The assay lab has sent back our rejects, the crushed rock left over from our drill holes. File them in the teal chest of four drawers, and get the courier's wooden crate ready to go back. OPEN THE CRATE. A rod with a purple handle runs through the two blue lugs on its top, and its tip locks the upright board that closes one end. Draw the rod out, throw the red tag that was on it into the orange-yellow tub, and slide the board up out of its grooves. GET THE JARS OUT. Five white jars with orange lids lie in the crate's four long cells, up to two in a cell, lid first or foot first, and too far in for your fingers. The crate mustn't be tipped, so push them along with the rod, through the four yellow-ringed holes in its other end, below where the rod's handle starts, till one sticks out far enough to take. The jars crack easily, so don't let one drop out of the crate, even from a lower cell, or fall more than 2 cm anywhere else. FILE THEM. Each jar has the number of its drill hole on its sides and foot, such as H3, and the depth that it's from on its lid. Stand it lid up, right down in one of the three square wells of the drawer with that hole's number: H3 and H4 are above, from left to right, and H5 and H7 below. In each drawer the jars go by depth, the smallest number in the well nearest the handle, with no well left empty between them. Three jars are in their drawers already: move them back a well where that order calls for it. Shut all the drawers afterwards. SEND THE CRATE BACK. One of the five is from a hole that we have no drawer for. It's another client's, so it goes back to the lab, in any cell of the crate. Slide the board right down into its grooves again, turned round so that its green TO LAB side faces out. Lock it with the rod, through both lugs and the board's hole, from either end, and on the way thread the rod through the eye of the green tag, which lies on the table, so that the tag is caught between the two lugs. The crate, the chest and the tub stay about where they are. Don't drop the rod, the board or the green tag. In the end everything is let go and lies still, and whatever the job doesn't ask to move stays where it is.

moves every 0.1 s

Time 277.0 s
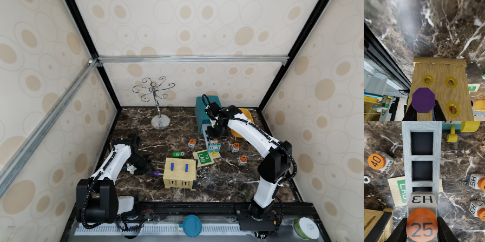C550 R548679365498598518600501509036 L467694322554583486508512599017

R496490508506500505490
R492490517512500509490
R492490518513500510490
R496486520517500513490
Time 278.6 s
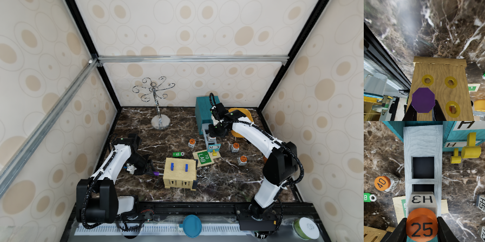C550 R548684374486594530599512509036 L467694322554583486508512599017

R497492509503500501490
R498492508503500501490
R497492508503500501490
R498492507503500501490
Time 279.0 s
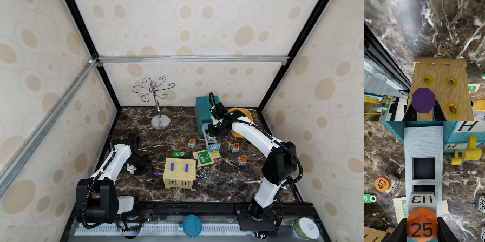C550 R548684375486594530599512509036 L467694322554583486508512599017

R498492506503501501490
R499492504503501501490
R499493504503501501490
R500495503
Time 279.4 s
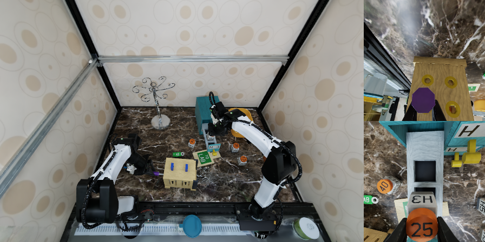C550 R547683375485594532599512509036 L467694322554583486508512599017

R500496502
R501497501
R501497501
R501497500
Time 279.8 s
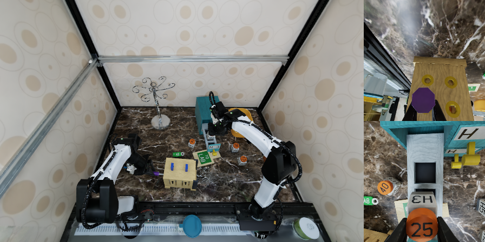C550 R547683376485593533599512509036 L467694322554583486508512599017

R501497500
R500498499
R500498499
R500498499
R500498499
R500498499
R500498499
R500498499
R500498499
R500498499
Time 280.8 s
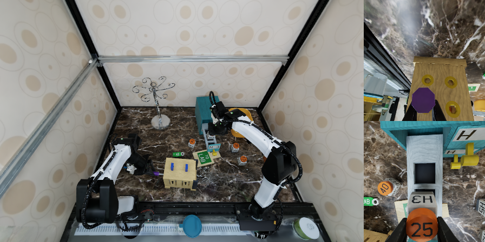C550 R547682376485593533599512509036 L467694322554583486508512599017

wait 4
R500504501
R499506502498500500490
R500509503
R500511504497500500490
R500513505497500500490
R500513504497500500490
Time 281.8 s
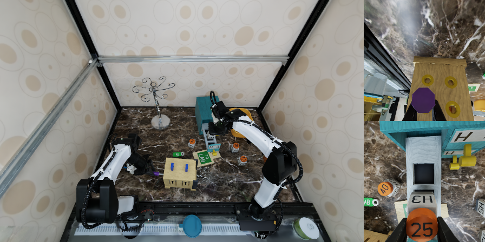C550 R548682377485593534599513508036 L467694322554583486508512599017

R499513504497500500490
R498513503496499500490
R498513502496499500490
R498513502496499500490
R498513502496499500490
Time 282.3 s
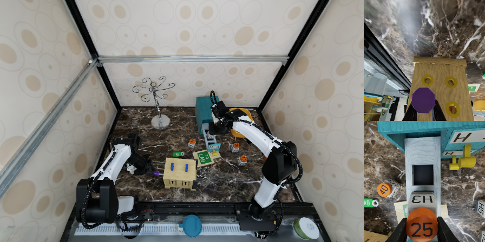C550 R548683377485593533599513508036 L467694322554583486508512599017

R498512502497499500490
R498507501
R498502501
hold
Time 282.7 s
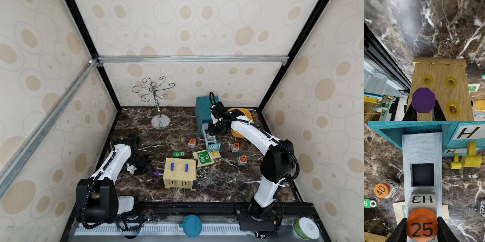C550 R548685377485594531599513507036 L467694322554583486508512599017

hold
R503502496
R506504491499500499490
R508505488
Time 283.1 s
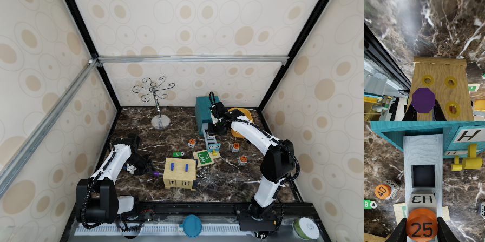C550 R547685378485593532599513508036 L467694322554583486508512599017

R510505485
R513506482497500498490
R515507479496500497490
R514506480496500497490
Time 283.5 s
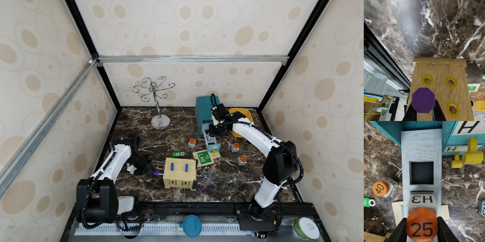C550 R548687376484593532599514509036 L467694322554583486508512599017

R511502485497500498490
R512504481493501493490
R514508477488501489490
R514508476484501484490
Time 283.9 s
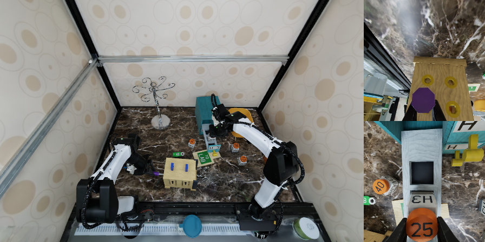C550 R549686375484594531599514509035 L467694322554583486508512599017

R515509477481501479490
R512509483483501482490
R511509487487501486490
R509507490490502490490
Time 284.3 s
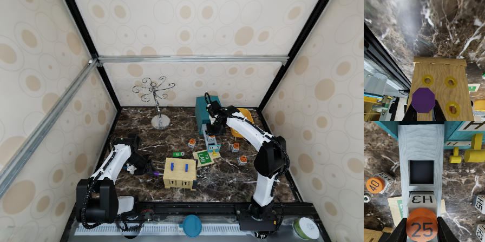C550 R548687376493597522599506509035 L467694322554583486508512599017

R508505492492502492490
R507505494493502493490
R506505495494501494490
R505504496496501495490
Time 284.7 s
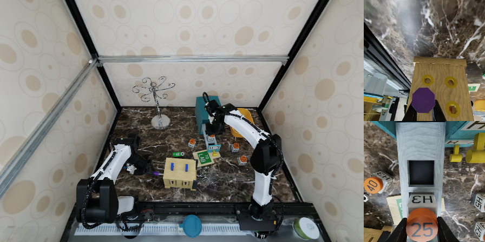C550 R547687377495598518600504509035 L467694322554583486508512599017

R504502498497501496490
R502502500497501496490
R502502499497501496490
R503502498498501496490
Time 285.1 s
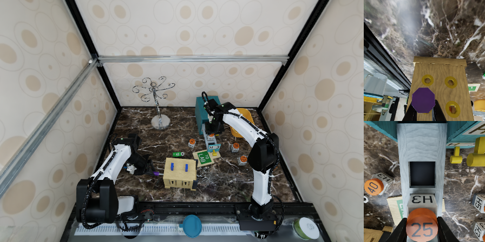C550 R547687378496598517600503509035 L467694322554583486508512599017

R504502496498501497490
R504502496498501497490
R504502496498501497490
R504502495498501497490
R504502496498501497490
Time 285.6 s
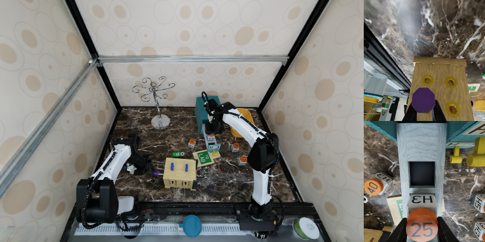C550 R547687378496599516600502509035 L467694322554583486508512599017

R504502496498501497490
R503502496
R503502497
R502502498
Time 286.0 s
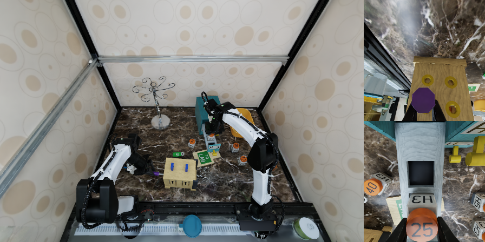C550 R547687378497599516600502508035 L467694322554583486508512599017

R502502498
R503502498
R502501498
R502501498
R502501498
R502501498
R502501498
R502501498
R502501498
R502501499
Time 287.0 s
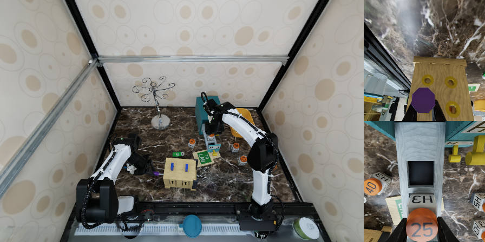C550 R547687378498599516600501508035 L467694322554583486508512599017

R502501499
hold
hold
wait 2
R500501499500500500520
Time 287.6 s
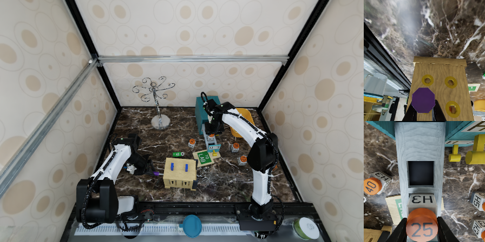C550 R547687377498599516600501508038 L467694322554583486508512599017

R500501499500500500520
R499501500501500501514
R495500504502500503500
R494500505502500504500
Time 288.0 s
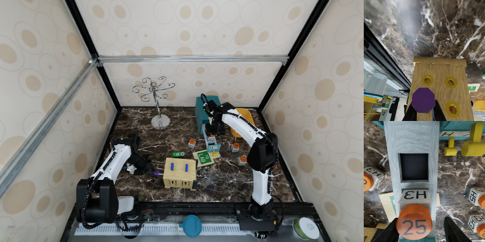C550 R549688375502599513600497508054 L467694322554583486508512599017

R493498506503500504500
R498489496499500502500
R503481485494500499500
R508465491497500501510
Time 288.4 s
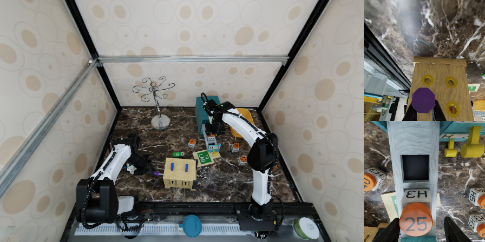C550 R549685375501599513600498508056 L467694322554583486508512599017

R511452501501499503510
R524465502505499506505
R538482501506498507500
R533495495503498505500
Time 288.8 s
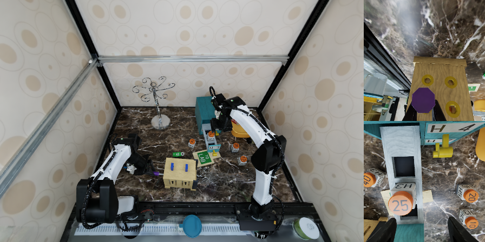C550 R558679376498599514600501505063 L467694322554583486508512599017

R528492493506497505500
R523490494509495506500
R527494486507495505500
R531496485507496504500
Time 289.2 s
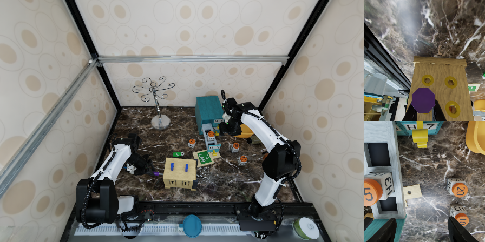C550 R568681371496599515600503505063 L467694322554583486508512599017

R532498486508497503500
R529502483507497503500
R527504482507496503500
R526506482507496502500
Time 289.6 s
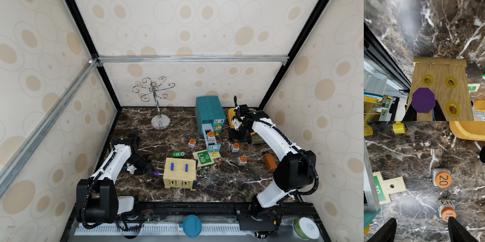C550 R580686363496599517600503504063 L467694322554583486508512599017

R525507480507496502500
R515501489507496502500
R515501489508496502500
R518504489509497502500
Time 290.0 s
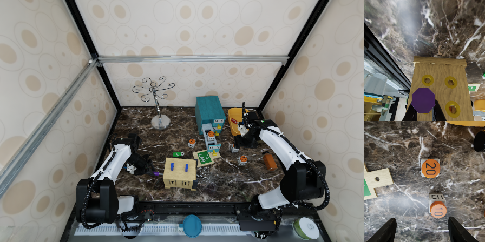C550 R587690357496598519600503504063 L467694322554583486508512599017

R522508482508497501500
R516502489507497501500
R507502494506496501500
R503505497504497501500
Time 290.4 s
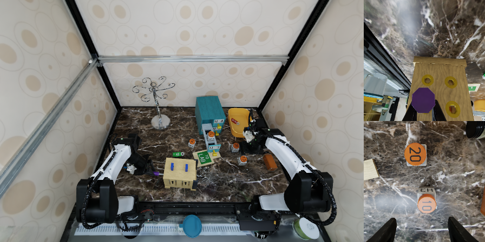C550 R593694351497598520600502503063 L467694322554583486508512599017

R503509494501498500500
R503507494
R502503496502498500500
R503502497
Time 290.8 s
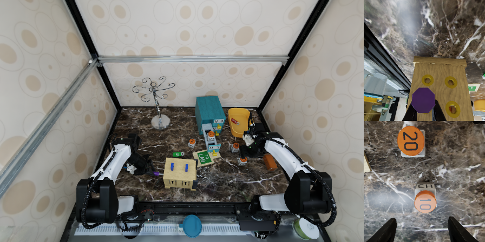C550 R594699348497599517600502503063 L467694322554583486508512599017

R503500498502499500500
R503500498
R502500498502499499500
R502501497
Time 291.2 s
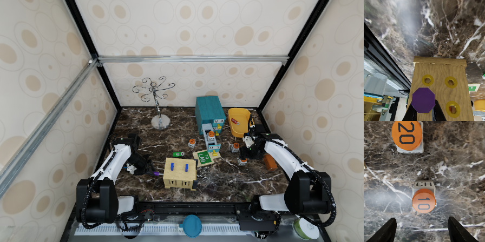C550 R595701347498599516600502503063 L467694322554583486508512599017

R502498499
R502496500503498500500
R501494502503498500500
R501493502503499500500
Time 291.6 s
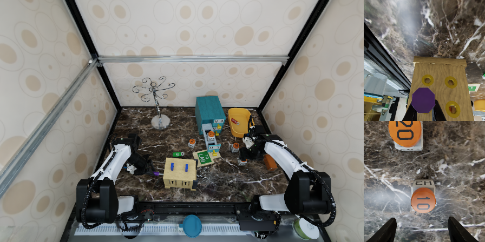C550 R595702346498599515600502503063 L467694322554583486508512599017

R501493502503499500500
R501493502503499500500
R501494502503499500500
R500495502
R500497501
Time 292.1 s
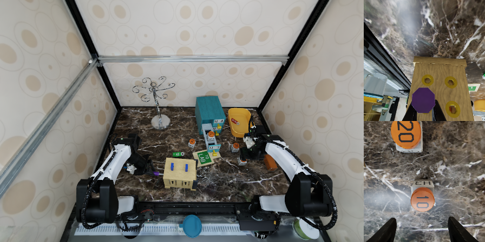C550 R595701346498598517600502504063 L467694322554583486508512599017

hold
hold
hold
R500508503
R500515505
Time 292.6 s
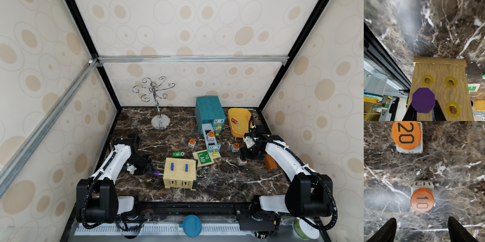C550 R595701346498598518600502504063 L467694322554583486508512599017

R500520505
R500523503
R500522503
R500519503
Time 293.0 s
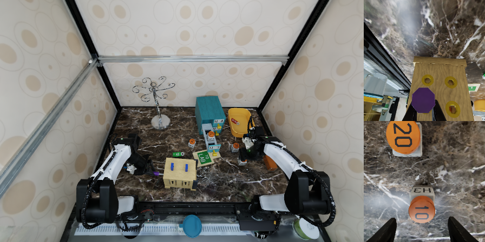C550 R595705348498598519600501504063 L467694322554583486508512599017

R500517502498501500500
R500517501
R500518500
R500519499
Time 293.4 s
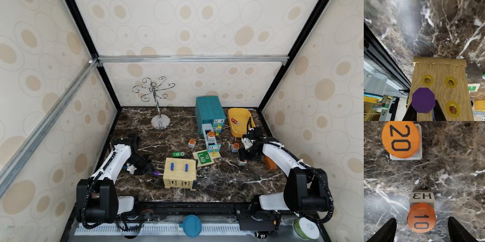C550 R595708349498598520600501504063 L467694322554583486508512599017

R500516499
R500512498
R500509498
R500509497
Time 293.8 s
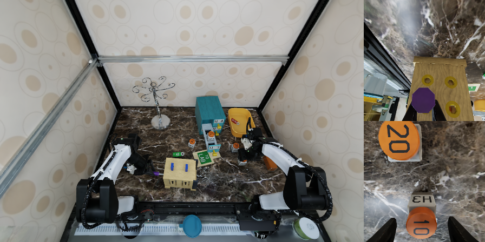C550 R595709350498598520600501504063 L467694322554583486508512599017

R500509496497501500492
R500509496497501500492
R500508496497501500484
R500506497498501500484
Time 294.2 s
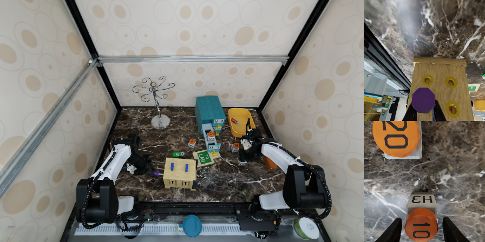C550 R595711349498598518600502504047 L467694322554583486508512599017

R500503499499501500484
R500501499500501500484
R500500500500501500484
R500500500500500500484
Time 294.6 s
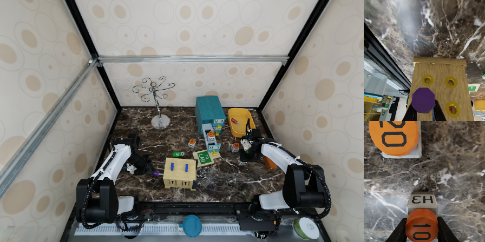C550 R595711349498598518600502503036 L467694322554583486508512599017

R500500500500500500492
R500500500500500500492
R500500500500500500492
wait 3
R497483491497500499490
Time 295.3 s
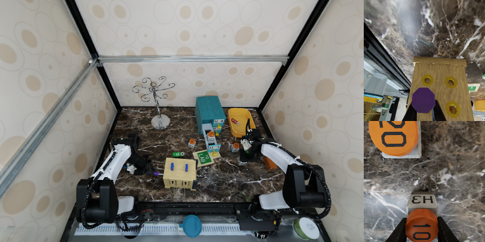C550 R595711349498598518600502503036 L467694322554583486508512599017

R495467482493500499490
R487451493495500498490
R479439508499500497490
R471436519503500496490
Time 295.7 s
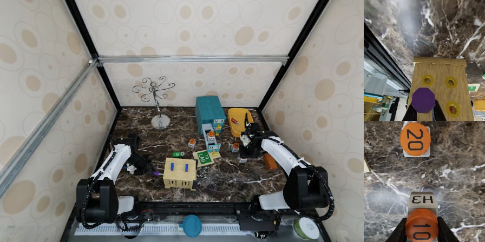C550 R591698350499599515600500504036 L467694322554583486508512599017

R470440520503501496490
R470447517501501497490
R470449516501502497490
R468447516502502497490
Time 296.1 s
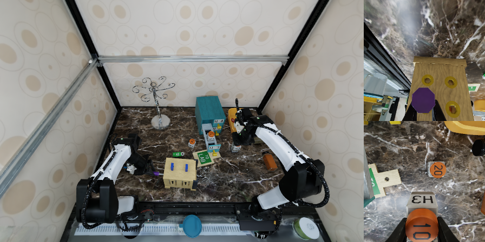C550 R579681359501598521600498505036 L467694322554583486508512599017

R466446516503501498490
R466455510502501498490
R468466504501502498490
R469474498500502498490
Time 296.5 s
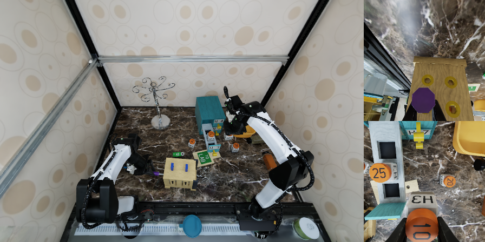C550 R566668366500597525600498507036 L467694322554583486508512599017

R478482497
R480489497500501499490
R482495497500501500490
R480498498500499500490
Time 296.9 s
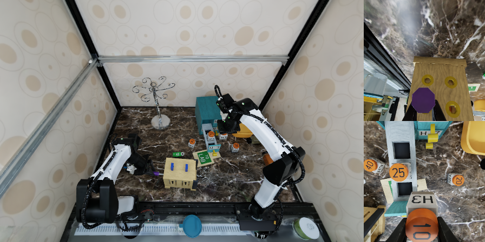C550 R558666365500597523600498506036 L467694322554583486508512599017

R484497500
R486495502
R487494502502500501490
R486494502
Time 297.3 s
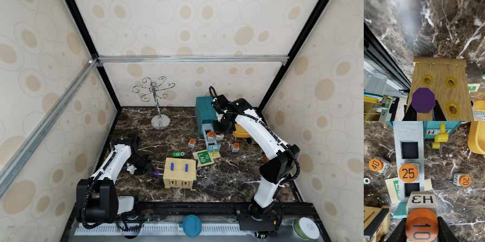C550 R554667365500597523600498507036 L467694322554583486508512599017

R487494501502499501490
R488494502
R489494502502499502490
R489494502502499502490
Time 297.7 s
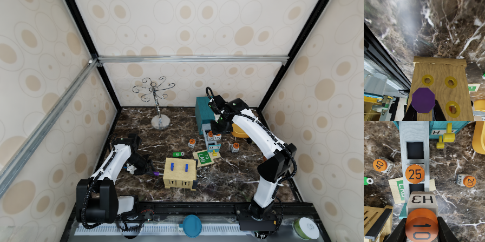C550 R551668365499597522600499507036 L467694322554583486508512599017

R489494501502498502490
R490493502502498502490
R492493502502499502490
R493492502503499502490
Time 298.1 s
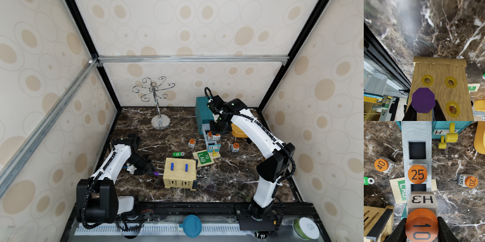C550 R550669365499598522600499508036 L467694322554583486508512599017

R494492501503499502490
R494492501503499502490
R494492501502499502490
R495492501502499502490
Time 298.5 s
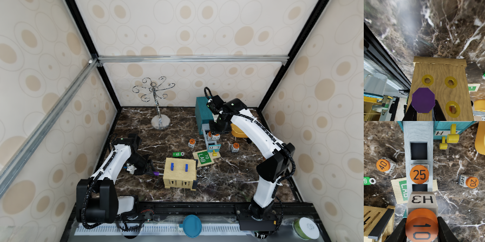C550 R549668366498597523600500508036 L467694322554583486508512599017

R497494501
hold
hold
hold
R498505497497498500490
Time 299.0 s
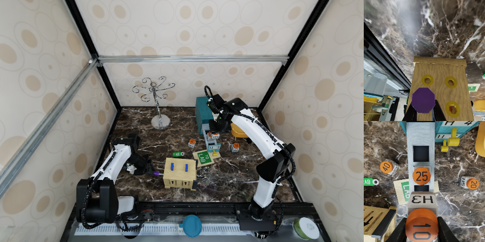C550 R548667366497597524600501508036 L467694322554583486508512599017

R496509494495497501490
R497509495495497500490
R498508496495498499490
R494511505502498505490
